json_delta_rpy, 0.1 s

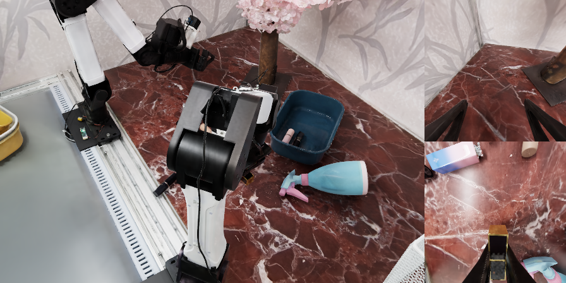R 225 -108 54, -1 18 -98, 99 14 1, 22. L 379 353 90, 86 30 -40, 32 -95 -3, 93. Camera -127 -553 738, 36 59 -72, 85 -52 0

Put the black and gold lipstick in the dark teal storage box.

{"right": {"position": {"x": 4.7, "y": 1.3, "z": 1.6}, "rotation": {"roll": -0.2, "pitch": -0.1, "yaw": -1.0}, "grip": 0.00}}
